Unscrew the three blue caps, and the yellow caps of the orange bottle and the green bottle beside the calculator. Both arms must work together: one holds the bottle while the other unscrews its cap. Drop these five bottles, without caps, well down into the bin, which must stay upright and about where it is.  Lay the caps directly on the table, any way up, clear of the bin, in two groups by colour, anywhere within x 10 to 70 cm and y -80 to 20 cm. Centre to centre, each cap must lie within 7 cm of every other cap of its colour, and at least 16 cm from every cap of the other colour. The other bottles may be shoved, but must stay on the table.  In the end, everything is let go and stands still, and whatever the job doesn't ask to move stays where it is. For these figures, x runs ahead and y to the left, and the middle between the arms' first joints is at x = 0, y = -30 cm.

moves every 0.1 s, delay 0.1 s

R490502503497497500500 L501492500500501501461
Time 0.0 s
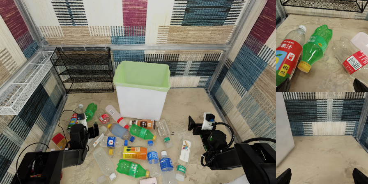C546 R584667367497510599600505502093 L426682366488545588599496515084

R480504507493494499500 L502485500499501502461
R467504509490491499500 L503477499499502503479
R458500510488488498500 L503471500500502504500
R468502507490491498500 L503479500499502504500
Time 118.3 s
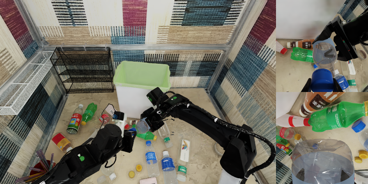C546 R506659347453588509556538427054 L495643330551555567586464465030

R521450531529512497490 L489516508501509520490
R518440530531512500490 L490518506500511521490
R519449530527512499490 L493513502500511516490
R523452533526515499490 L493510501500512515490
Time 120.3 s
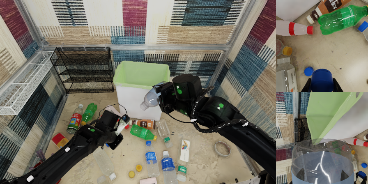C546 R514599355453541578525591467054 L474670337520590540572514432030

R519474553511519504490 L493508491492517506490
R519481555509519502490 L494507491492517505490
R517477561510518503490 L492508492491517505490
R516478563510517503490 L492510492490517504490
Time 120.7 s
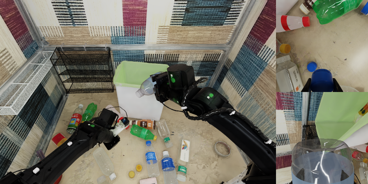C546 R511598367458539582522592468054 L470674336517593532562515423030

R518481562510517503490 L493511491489517504490
R519484561510516502490 L495511492489517503490
R520486560510515502490 L499514496489516502490
R522489560510514502490 L502517499490516500490
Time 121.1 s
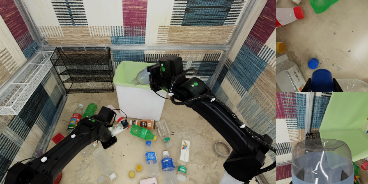C546 R509599383462537585519593469054 L467678336514597522552511415030

R524490560510514502490 L504519502490515500490
R525487546509513502490 L505512500493512498490
R526488545509513502490 L509515504494511497490
R528489545509513502490 L510518506495510497490
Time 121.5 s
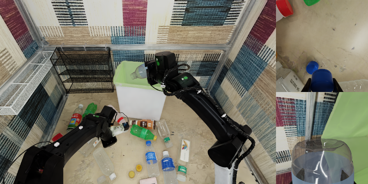C546 R508602395465535587518593469054 L466685337513598513544506410030

R529491548510514502490 L511523509495509497490
R530494543509514501490 L510519506495507497490
R530495538508513500490 L509515504497506496490
R530489533508512501490 L509512503498505495490
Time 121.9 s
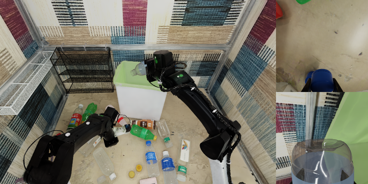C546 R508606404467534588517594470054 L467693340512599509540503408030

R530485531509512502490 L508512502498505495490
R532486530509513501490 L507513499497505496490
R531489528508513501490 L505513495496504497490
R530489526508512501490 L504512493495504497490
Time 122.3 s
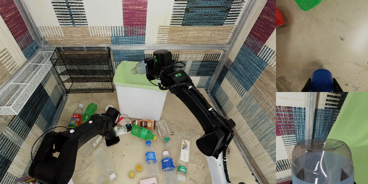C546 R508606408467532589515594471054 L469696343513599511538505408030

R530489525508512501490 L503513491495504497490
R531487525508512501490 L503513490494504497490
R531488526508513500490 L502514489494503497490
R531489524507512500490 L502512489494503497490
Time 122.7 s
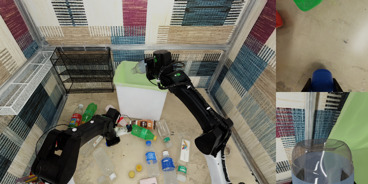C546 R508607410467531589515595472054 L469699344513599511538505407030

R531489521507512500490 L502509488495503497490
R531488518507512500490 L503506489495503497490
R531487518507512500490 L503504489495503497490
R530488517506512500490 L503503489495503497490
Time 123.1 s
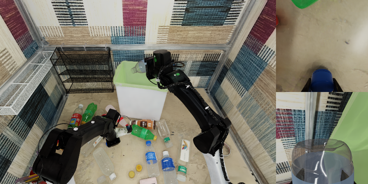C546 R508607411467531589515595473054 L469700344513599511538505408030

R530488517506512500490 L502503489494503497490
R528489516506512500490 L502504489495503497490
R521491511505510500490 L501503491496502498490
R511494506503507500490 L500503493497501499490
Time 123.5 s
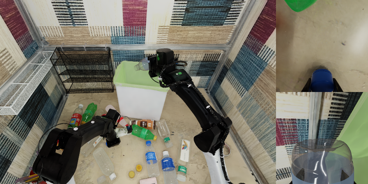C546 R515605415474527593512596476054 L470700342516598509536502407030

R505498502501504500490 L499501496
R502500501
R500502500
R499502499
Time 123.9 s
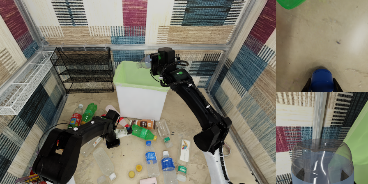C546 R517603416478525594511597477054 L470701341517598507535501406030

R499503499
R500504498
R500503498
R500504499
R499503498
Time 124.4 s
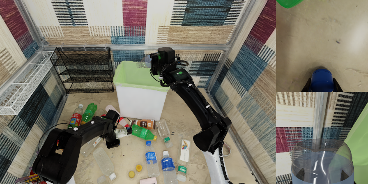C546 R517603416478525594511597477054 L470701341517598507535500406030

R499502499
R499502499
hold
hold
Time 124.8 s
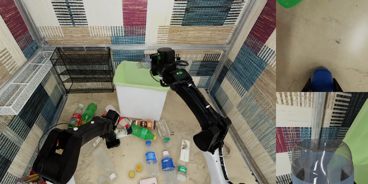C546 R517604416478526594512596476054 L470701341517598507535500406030

hold
R500497499
R499498499
R499498499
R500497499501499500540 L500500501500500501514
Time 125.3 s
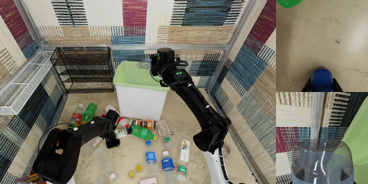C546 R517605416478527594512596475054 L470701341517598507535500406030

R500495499501499500540 L500500501500500501512
R500494499502500500532 L500500501500500500510
R501492499
R502492499
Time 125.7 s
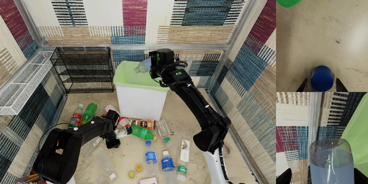C546 R516606417477528593512596475092 L470701341517598507535500406041

R502493499
R502494498
R502495498
R502496498
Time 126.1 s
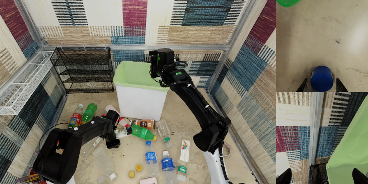C546 R516605417477526594512596476092 L470701341517598506535500406041

R502496499
R501498499
hold
hold
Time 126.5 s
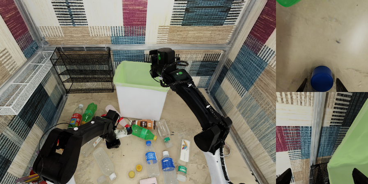C546 R517604416477526594512596477092 L470701341517598506535500406041

hold
hold
hold
hold
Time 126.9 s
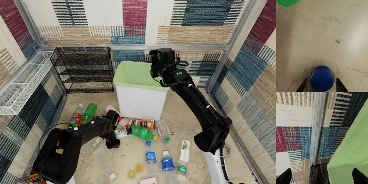C546 R517604416478526594512596477092 L470701341517598506535500406041

hold
hold
R498498488497498498500 L500491501
R497496475495496495500 L500483500
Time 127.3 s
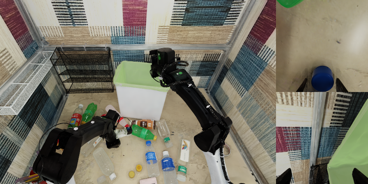C546 R517604416478526594512596476092 L470700341517598506535500406041

R497495461493494492500 L500473500
R497494453492492491500 L500466499
R498496456492492491500 L500464498501501499500
R500502458491492490500 L499461496503503498500
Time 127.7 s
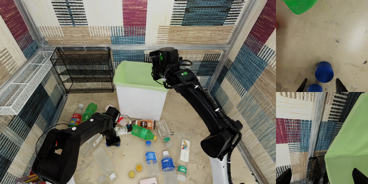C546 R517598403474531592519595474092 L470693343517598506535500406041

R500512459489492489500 L498462493504505497500
R499518456487491487500 L498461491504506497500
R498518466489493490500 L500469492503506497500
R500516465490492490500 L503470492505508495500
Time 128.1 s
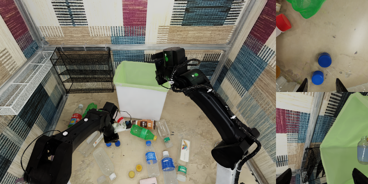C546 R518597390472539588529591470092 L469683342517598509532503405041

R503518463489492490500 L504472491506510493500
R504519457488491488500 L504469490508512492500
R501515466491492491500 L504474492507510493500
R500520466490491490500 L507477491508512492500
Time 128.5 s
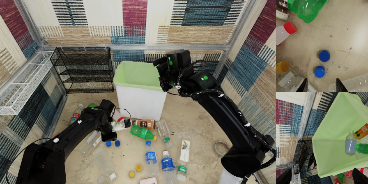C546 R521597378470546584539586467092 L469676341522596514525508403041

R499528465488490488500 L509479490509514492500
R497532468488490488500 L509481490509513492500
R492539469487489487500 L509481488510514492500
R490543472487488486500 L510481488512516491500
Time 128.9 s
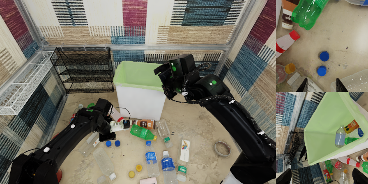C546 R521602368469554578549579464092 L470670339529594519515515402041

R489541478488489487500 L509484490511514492500
R487545480488488487500 L510482491512514492500
R485546482488488487500 L511482492513515492500
R484546482488488487500 L511483492513515492500
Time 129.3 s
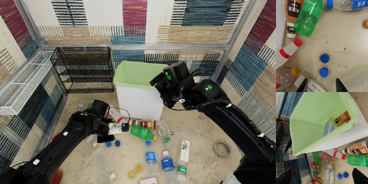C546 R519613362469565569563569463092 L472666336536590524504524403041

R484546480488487487500 L511482491513515492500
R485551480488487486500 L511482491514515492500
R486552480487487486500 L510483491514514492500
R487551478487487486500 L510482490515515493500
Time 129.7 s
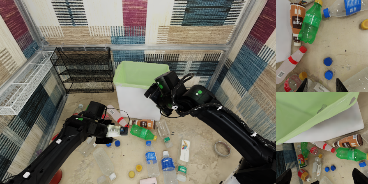C546 R514625355470575559576557467092 L473661333544585530492536407041

R488550477488486486500 L510481491515515493500
R489551477487487486500 L511482491515514493500
R491553475487487485500 L510483490515515493500
R492551474487487485500 L510483489516515494500
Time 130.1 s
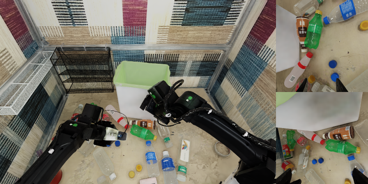C546 R512636348472582550585545474092 L475656331550579534483548414041

R494552475487487485500 L510483490515514494500
R496553473486487485500 L510483489516514494500
R498554472485487485500 L510483488516515494500
R498552472486488485500 L509484489516514494500
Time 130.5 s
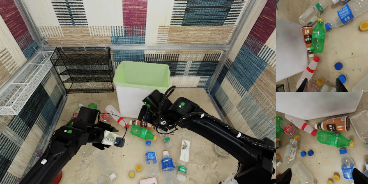C546 R511645342475587542592535481092 L476653329555574538476558422041

R500552469485487484500 L509483489516514494500
R502553467485486484500 L509483488517514495500
R504549469486488485500 L509485488516514495500
R507549468485488484500 L509485487517514495500
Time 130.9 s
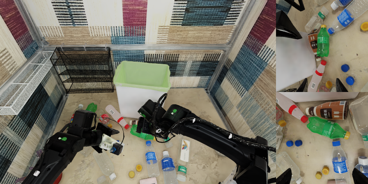C546 R511656334481593532597523490092 L477648326561567541469569434041

R508544469486488485500 L509486488516513495500
R509542470486489485500 L508487489515512496500
R509536475488492487500 L507488491513510496500
R509532478489493489500 L507490492512509496500
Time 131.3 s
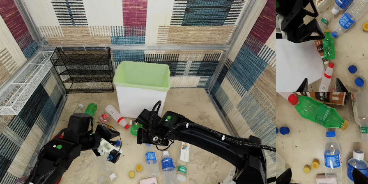C546 R513664327488597523599512500092 L478645323567560544464577447041

R509529480490494489500 L506492492510508497500
R509528480490495490500 L506492493510508497500
R508525482490496491500 L506492493509507497500
R509525483490496491500 L506494493508507497500
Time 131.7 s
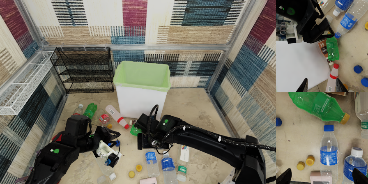C546 R514668324491598520600508505092 L479643322569557544462581455041

R508522485491497491500 L505495494507506497500
R508522484491497491500 L505495494507506497500
R509523483491497491500 L505495494507506497500
R510523483491497491500 L505494494506505497500
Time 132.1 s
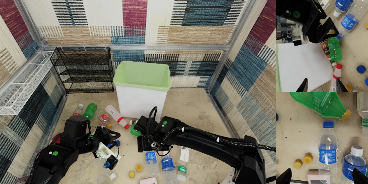C546 R515669322492598518599506508092 L479643321570556545461582459041

R510521486491498491500 L505495495505504497500
R508517489492499492500 L504496496504504497500
R507516490493500493500 L504497497504504497500
R507516490493500493500 L504498497503503497500
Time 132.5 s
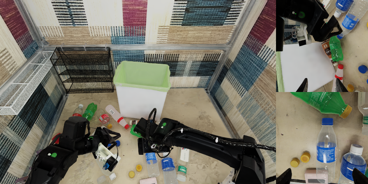C546 R515670321493598517599505509092 L479642320571555545461583461041

R507515490493500493500 L504498497503503497500
R506513491494500494500 L504498497502502497500
R505508494496500496500 L503497498502502498500
R503503496 L502498499
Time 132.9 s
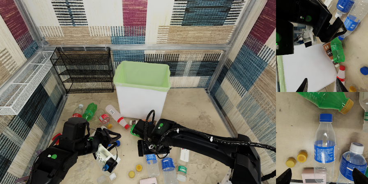C546 R516674319498599512600501510092 L480642320573552545462585463041

R502501498
hold
hold
hold
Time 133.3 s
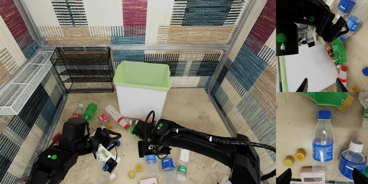C546 R517674319499599511600500510092 L480641320573551544462585464041

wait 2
R500514500500501500478
R500529499500501500478
R500528500501501500489
R495528502
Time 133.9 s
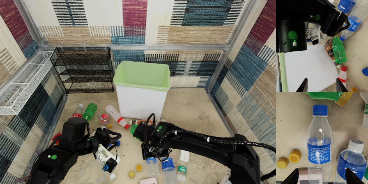C546 R519681317503600509599496509071 L480641320573551544462585464041

R491524505503501504500
R492525505503501504500
R493523505503501503500
R492519505503501503500
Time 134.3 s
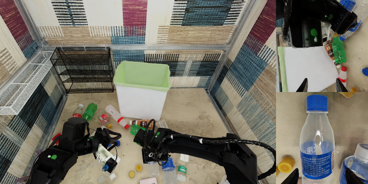C546 R519689316503600509600496509071 L480641320573551544462585464041

R492512506503501503500
R493509506502500503500
R494508505502500502500
R496509504
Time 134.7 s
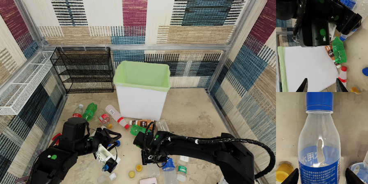C546 R518693316501599510600498509071 L480641320573551544462585464041

R497510503
R497510503
R497509503
R496506503
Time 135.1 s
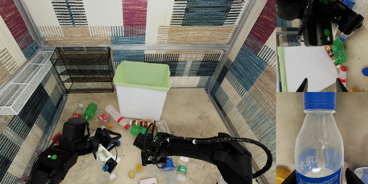C546 R518696316501599510600498509071 L480641320573551544462585464041

R496504503
R496502503
R497501503
R498501503
